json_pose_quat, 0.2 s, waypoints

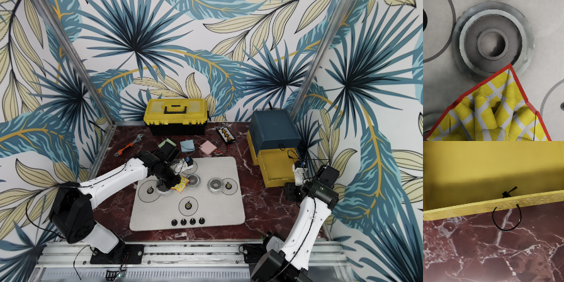R 196 -400 180, 49 -3 -87, -5 -100 1, 51. L 272 81 115, 17 -27 -95, -85 -52 0, 18. Camera -113 -64 888, 62 -1 -78, -1 -100 1
{"right": {"position": [0.196, -0.400, 0.180], "rotation": [0.010, 0.967, -0.023, 0.255], "gripper": 0.051}, "left": {"position": [0.272, 0.081, 0.115], "rotation": [0.080, 0.862, -0.481, 0.141], "gripper": 0.018}}

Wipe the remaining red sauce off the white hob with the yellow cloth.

{"right": {"rotation": [0.012, 0.966, -0.026, 0.256], "gripper": 0.052}, "left": {"position": [0.310, 0.137, 0.119], "rotation": [0.056, 0.923, -0.345, 0.160], "gripper": 0.011}}
